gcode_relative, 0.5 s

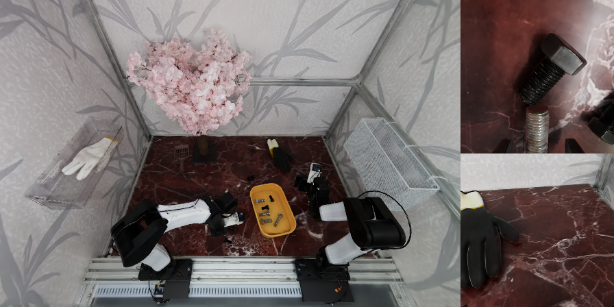R 385 -326 103, 93 -17 -34, -17 -99 2, 92. L 153 95 27, 2 -15 -99, -97 -23 2, 35. Camera -115 61 880, 63 -1 -77, 0 -100 1

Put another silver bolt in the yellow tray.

T2 G91 G1 X1.7 Y-2.7 Z-4.8 A0.0 B0.0 C0.0 S35.5
